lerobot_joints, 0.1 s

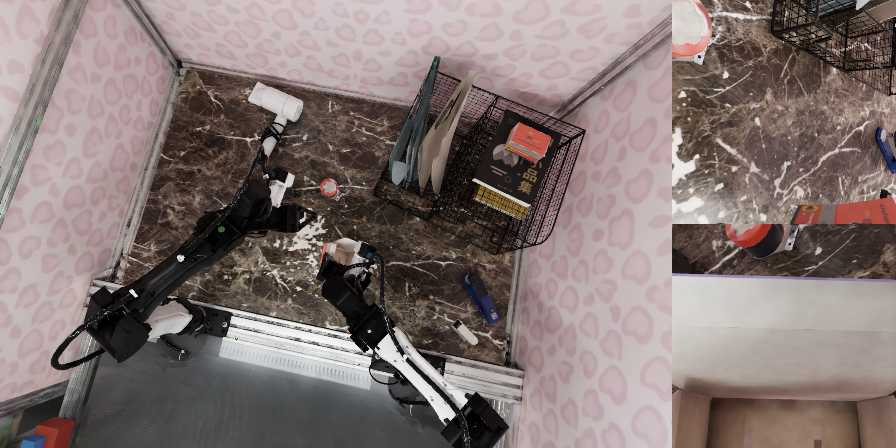R joints 57 69 39 -16 21 62, 229 -66 118, 63 33 -70, -5 -88 -47, 81. L joints -29 85 60 -19 27 -45, 321 40 170, 33 -70 -63, -6 -68 73, 47. Camera 159 -73 1068, 17 4 -98, 20 -98 0
{"right_j1.pos": 56.8, "right_j2.pos": 69.1, "right_j3.pos": 38.6, "right_j4.pos": -16.2, "right_j5.pos": 20.6, "right_j6.pos": 61.6, "right_grip.pos": 85, "left_j1.pos": -28.9, "left_j2.pos": 85.2, "left_j3.pos": 60.0, "left_j4.pos": -18.5, "left_j5.pos": 26.6, "left_j6.pos": -45.1, "left_grip.pos": 49}

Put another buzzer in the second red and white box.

{"right_j1.pos": 63.3, "right_j2.pos": 79.8, "right_j3.pos": 46.2, "right_j4.pos": -26.8, "right_j5.pos": 34.2, "right_j6.pos": 66.0, "right_grip.pos": 74, "left_j1.pos": -30.1, "left_j2.pos": 95.4, "left_j3.pos": 73.9, "left_j4.pos": -35.0, "left_j5.pos": 19.7, "left_j6.pos": -33.9, "left_grip.pos": 62}
